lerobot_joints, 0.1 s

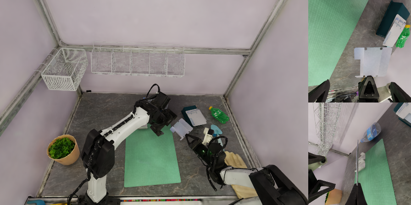R joints 26 87 19 58 -10 62, 336 -106 146, 80 58 -16, 15 -45 -88, 1. L joints -35 106 97 -50 15 -80, 358 6 195, 24 -50 -83, 59 -61 53, 92. Camera -95 85 881, 66 1 -75, 7 -100 6
{"right_j1.pos": 26.3, "right_j2.pos": 86.8, "right_j3.pos": 18.8, "right_j4.pos": 58.3, "right_j5.pos": -9.7, "right_j6.pos": 61.9, "right_grip.pos": 1, "left_j1.pos": -34.5, "left_j2.pos": 105.9, "left_j3.pos": 96.5, "left_j4.pos": -49.9, "left_j5.pos": 15.2, "left_j6.pos": -79.8, "left_grip.pos": 100}

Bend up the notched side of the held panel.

{"right_j1.pos": 30.2, "right_j2.pos": 86.3, "right_j3.pos": 17.7, "right_j4.pos": 59.2, "right_j5.pos": -5.6, "right_j6.pos": 58.2, "right_grip.pos": 0, "left_j1.pos": -34.5, "left_j2.pos": 105.9, "left_j3.pos": 96.6, "left_j4.pos": -49.9, "left_j5.pos": 15.2, "left_j6.pos": -79.8, "left_grip.pos": 100}
